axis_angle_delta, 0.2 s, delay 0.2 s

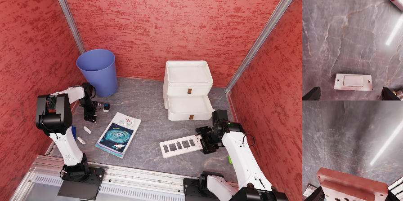R 191 -273 127, 17 21 -96, -92 -31 -23, 70. L 336 369 43, 1 1 -100, -96 -29 -1, 78. Camera -114 -32 821, 62 4 -78, 10 -99 2

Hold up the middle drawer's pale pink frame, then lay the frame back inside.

right position: 0.0 0.0 0.0; rotation: 0.00 0.95 0.30 0.1; gripper: 5.4
left position: -0.3 0.1 -1.9; rotation: 0.48 0.66 -0.58 2.4; gripper: 7.9
